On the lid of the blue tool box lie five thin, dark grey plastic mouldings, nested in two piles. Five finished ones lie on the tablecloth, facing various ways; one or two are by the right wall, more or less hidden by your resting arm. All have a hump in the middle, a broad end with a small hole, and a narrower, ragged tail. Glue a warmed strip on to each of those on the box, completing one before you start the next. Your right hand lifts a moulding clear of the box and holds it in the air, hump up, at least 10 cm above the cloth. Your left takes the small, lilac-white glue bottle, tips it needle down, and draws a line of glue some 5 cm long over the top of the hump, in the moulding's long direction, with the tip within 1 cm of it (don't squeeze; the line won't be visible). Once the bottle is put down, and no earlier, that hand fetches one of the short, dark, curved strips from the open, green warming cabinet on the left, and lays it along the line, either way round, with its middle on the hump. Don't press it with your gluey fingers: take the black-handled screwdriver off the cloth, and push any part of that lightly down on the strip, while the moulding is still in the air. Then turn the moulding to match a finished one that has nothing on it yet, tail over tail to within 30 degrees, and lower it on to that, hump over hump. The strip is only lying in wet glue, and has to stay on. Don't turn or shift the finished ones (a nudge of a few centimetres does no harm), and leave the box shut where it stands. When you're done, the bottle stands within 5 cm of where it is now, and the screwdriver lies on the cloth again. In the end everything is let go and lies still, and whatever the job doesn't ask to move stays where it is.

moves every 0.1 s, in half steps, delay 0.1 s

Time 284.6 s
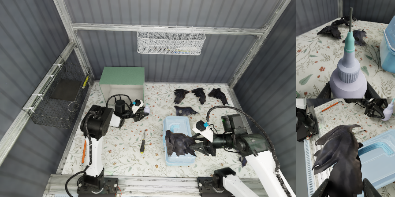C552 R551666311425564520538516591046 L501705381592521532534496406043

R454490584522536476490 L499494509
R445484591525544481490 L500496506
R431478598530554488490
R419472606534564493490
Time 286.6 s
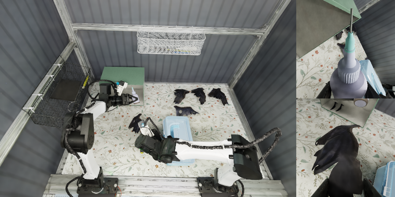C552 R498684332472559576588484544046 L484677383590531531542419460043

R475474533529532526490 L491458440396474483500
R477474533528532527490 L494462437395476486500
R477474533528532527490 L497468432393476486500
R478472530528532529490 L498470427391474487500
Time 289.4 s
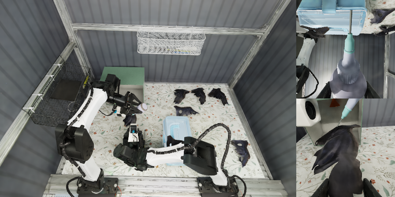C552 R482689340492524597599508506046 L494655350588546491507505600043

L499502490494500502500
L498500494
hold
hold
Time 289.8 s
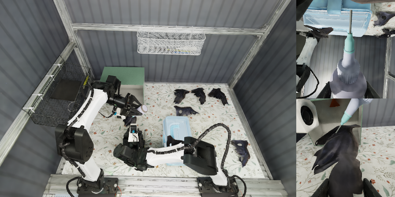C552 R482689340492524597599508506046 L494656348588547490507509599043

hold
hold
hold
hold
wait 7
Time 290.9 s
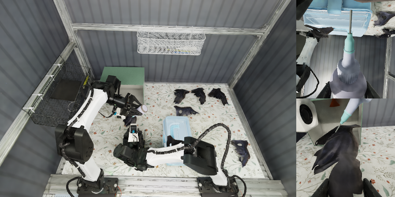C552 R482690340492524597600508506046 L494656348588547490507509599043

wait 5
L505508503504500499500
L508514504506500498500
L511524494
L512534484
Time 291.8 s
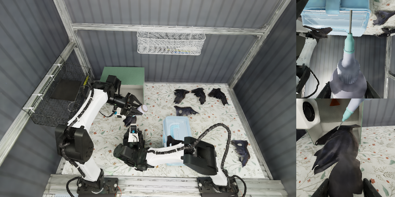C552 R482690340492524597600508506046 L495656348588547490508506600043

L508534480498500501500
L505530484496500501500
L503526489
L500528487492500502500
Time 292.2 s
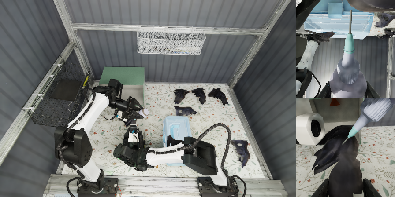C552 R482690340492524597600508506046 L496660346588547489509506599043

L499522490492498502500
L499514492494498500500
L496510495492500501500
L494506496492500501500
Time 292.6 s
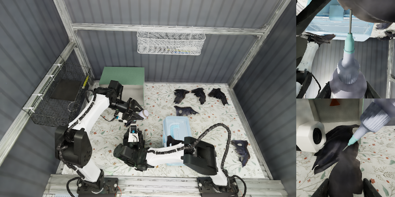C552 R482690340492524597600508506046 L496662345587547489508508599043

L490502503492500501500
L491498511494500500500
L490500520
L486508523494498500500
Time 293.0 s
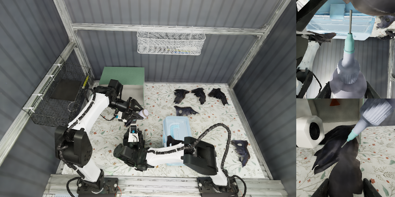C552 R482690340492524597600508506046 L496660345587547488509507599043

L486512523492498501500
L488512521492498501500
L489510525492500501500
L489512525492500501500
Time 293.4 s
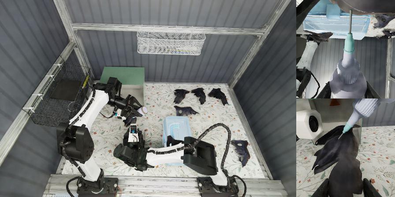C552 R482690340492524597600508506046 L495660349587548489509507599043

L489514525491500499500
L488516523491498499500
L488514523491498499500
L489512525493498498500
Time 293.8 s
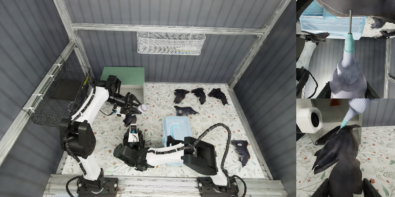C552 R482690340492524597600508506046 L493660352587548489509507599043

L492512526493498498500
L492514528495498497500
L493514519493500498500
L494514513493500498500
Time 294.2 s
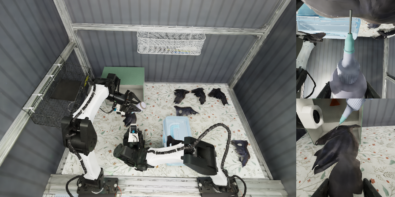C552 R482690340492524597600508506046 L493659356587548490508506599043

L496514506491500499500
L497514503491498499500
L497514505491498499500
L496514506491498499500
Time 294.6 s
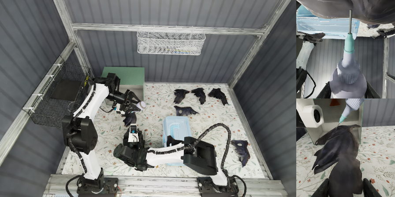C552 R482690340492524597600508506046 L492660357587548490509506599043

L497514505493498498500
L497508503495498497500
hold
hold
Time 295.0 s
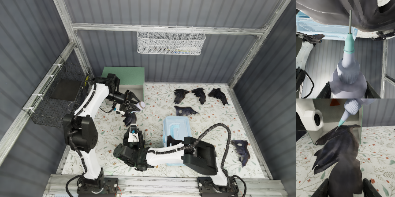C552 R482690340492524597600508506046 L492661358587548489508508599043

hold
hold
hold
hold
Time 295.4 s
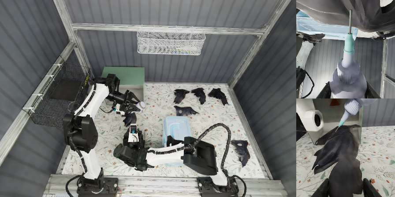C552 R482690340492524597600507506046 L492661357587548489508509599043

hold
hold
hold
L496486495502502499500
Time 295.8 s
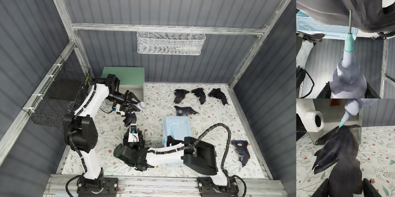C552 R482690340492524597600507506046 L492661357588547489508509599043

L493474490
L494468496518506498500
L497466503537512497500
L502472512554516493500
L506476519567518493500
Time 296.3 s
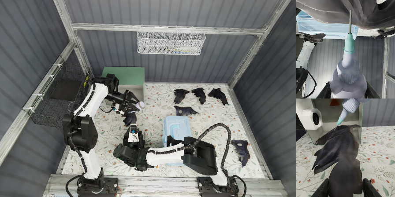C552 R482690340492524597600507506046 L491660357588547489510504599043

L507478521571518492500
L507482515569518492500
R510512499489490474490 L509486514568520495500
R522524495479478448490 L511488513568520495500
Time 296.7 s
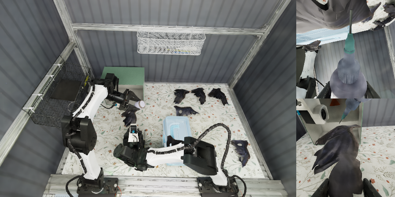C552 R482690340492525597600507506046 L491661360589546495517478596043

R532520496475474435490 L511490515568520495500
R540506500473472435490 L511490515570520496500
R542496505475474441490 L512488519575520497500
R543496509474476445490 L514488523579522498500
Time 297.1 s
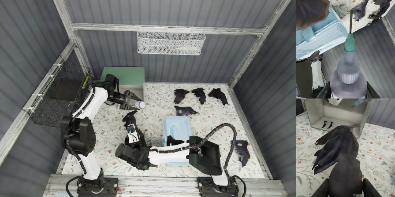C552 R485692338489537592596481519046 L492663362589545499524455586043

R544498507475476449490 L516490524582522499500
R541500504474476452490 L517492526585522498500
R540496502473474456490 L519494525589524501500
R539492502474474458490 L520494529595524501500
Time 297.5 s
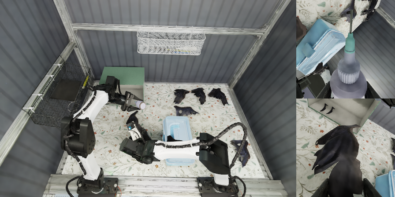C552 R491692339490551586586462533046 L493667365590543503530432567043

R537488503473474462490 L520494529593524502500
R536486501472474465490 L517496528589520503500
R532482500471474469490 L516492529587518503500
R532476500472474471490 L516492529585518504500
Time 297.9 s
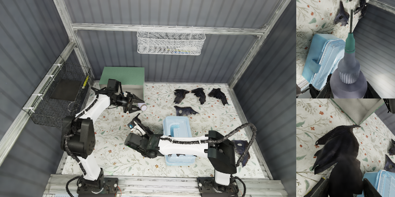C552 R497692339491563577572451548046 L495671367591541507535415540043

R532474500471476476490 L516488531586516506500
R532474500472476478490 L517490532586516506500
R533476498470476480490 L515492533584514506500
R534478495469476483490 L515494535584512506500
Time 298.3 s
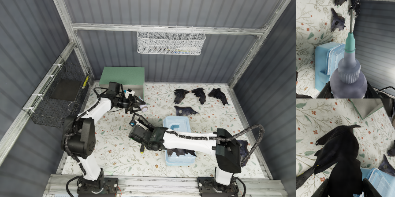C552 R503690339493574567560449562046 L496675368592538510537408512043

R534476495468476485490 L514496536584512506500
R534474495467476488490 L514498537582510507500
R535472497467478490490 L515500539583510509500
R536472495467478494490 L515504541583508509500
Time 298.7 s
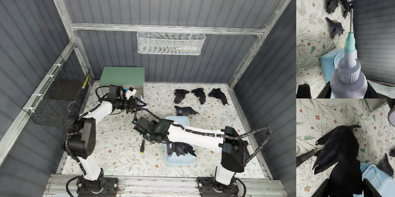C552 R508688339494584554549455575046 L497678370593535514537409484043

R537474492467480496490 L515508541581508510500
R539474490466480498490 L516514543581508510500
R540470487461480502490 L515516546581506510500
R544470486455480504490 L515516546583506509500
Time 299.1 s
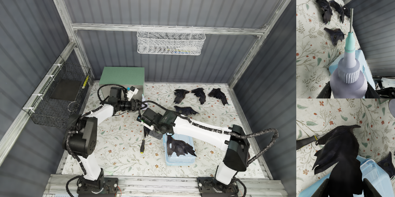C552 R515686339493591540541466585046 L498681372593532518537417458043

R548464487451482512490 L515514546587506510500
R552460485447484519490 L515510548589506509500
R549450497444488535490 L515510548594504510500
R545438511443492552490 L515508548598502510500
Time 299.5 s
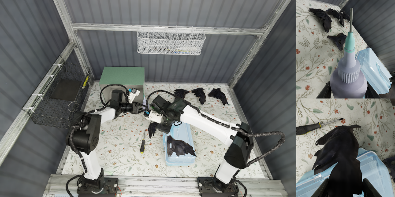C552 R523682341488597519539487591046 L500687375593529521536434434043

R544432551452498572490 L515510546600502512500
R543432581460502584490 L515508548603500513500
R539454607474496590490 L513510546600500512500
R530478625489488590490 L512514542599498512500
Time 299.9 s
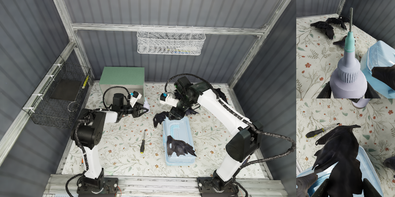C552 R536673354459591504545516588046 L501693377593525526534462414043

R503502613505472587490 L512516536585496510500
R479502605521462584490 L510516532575496510500
R460500584530456581490 L511526526557496507500
R451500568534454579490 L508538525542494505500
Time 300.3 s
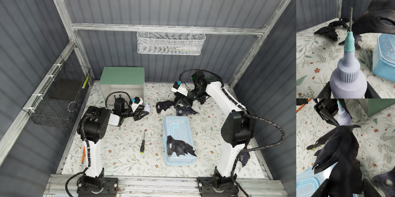C552 R542677373431572500532531590046 L502701379593521529532488406043

R460512553526464561490 L506542519527494506500
R472522545519474544490 L506538517518492505500
R485508530512486530490 L506514519520492504500
R491494518505492523490 L507496521522492503500
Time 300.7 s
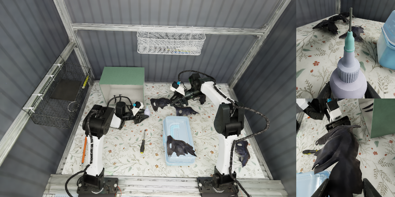C552 R537683381417556494510525596046 L502711379593522529532491406043

R494484508502496520490 L507488521522492503500
R496484506499496517490 L505484522521492501500
R497488505497498516490 L507484521521492501500
R497488505495498516490 L507486521521492501500
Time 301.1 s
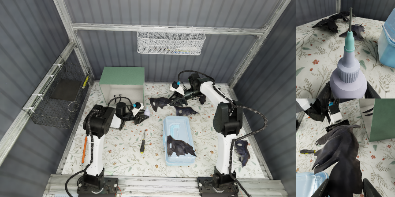C552 R536683383415553495507520598046 L502711379593522530532492406043

R499494503492500513490 L506488517518494503500
R499498498492500509490 L502492514513496502500
R496498495494500506490 L499494511508498499500
R496496495 L498496507
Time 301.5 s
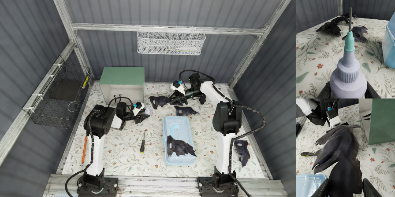C552 R536682384413549494505522597046 L502710380592521533534499406043

R499498496 L499496504
L499494504
L499494504
L499496503
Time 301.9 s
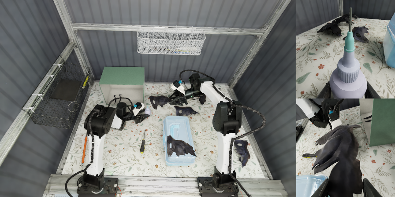C552 R536681383412547493505523597046 L502710381592520534535500406043

L501496502
L503496501
L503496501
hold
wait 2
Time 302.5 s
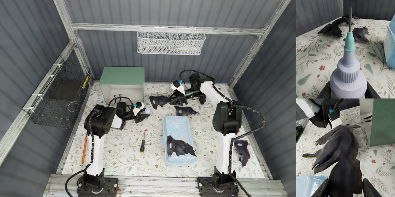C552 R536681383412547493505523597046 L503710381592520534535501406043

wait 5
L499506498500500500500
L500512500504500499500
L500520500
L500526500
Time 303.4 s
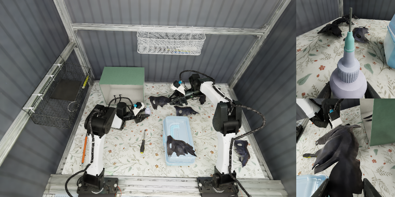C552 R536682383412547493505523597046 L503711381592520534534501406043

L500524500500500500500
L500518500500500500500
L500508500
hold
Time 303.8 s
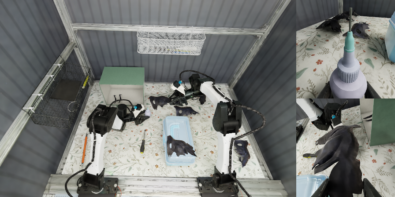C552 R536682383412547493505524597046 L502715381592521534534500406043

L501500502502500499522
L500500500502500499523
L500500500500500500514
hold
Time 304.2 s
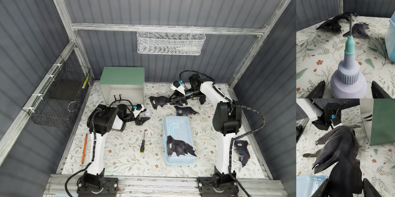C552 R536682383412547493505524597046 L503715381592520534534501406065

hold
hold
L491500492498502501500
L484496484498504501500
L464492478496502501500
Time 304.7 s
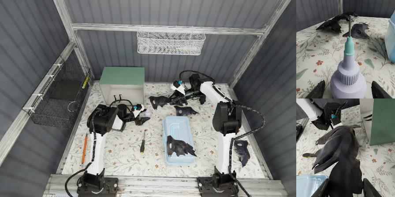C552 R536682383412547493505524597046 L503715381592520533534500406065

L441486475493498504500
L432478478491492505500
L436464485493490504500
L436476510485470511500
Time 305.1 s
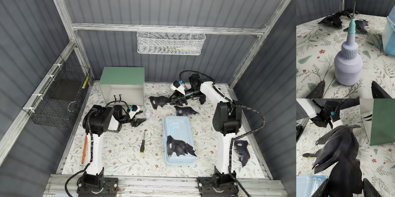C552 R536682383412547493505524597046 L494715378591522535537495407065

L428498530475448519500
L406514547464426526495
L386522558460410532495
L366516560459400534493
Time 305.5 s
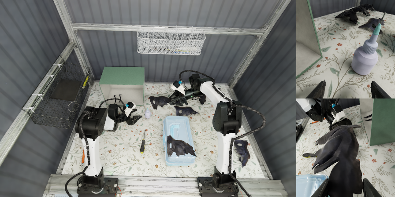C552 R536682383412547493505524597046 L485713383580533551556491418062

L355512557461394536493
L355502553467398534493
L361488551474402531493
L382472553485416526493
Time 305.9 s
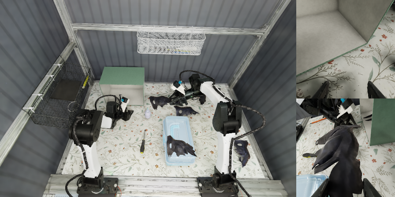C552 R536682383412547493505524597046 L468716391545554571587491452052

L404458548492428521493
L435456546499450515493
L457456543502466508493
L468472550504480505493
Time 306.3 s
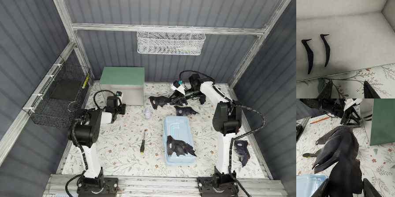C552 R536682383412547493505524597046 L456712400517560578598497481041

L468492557502486506493
L463514556499490504493
L462526550496490506493
L461518536497490505493
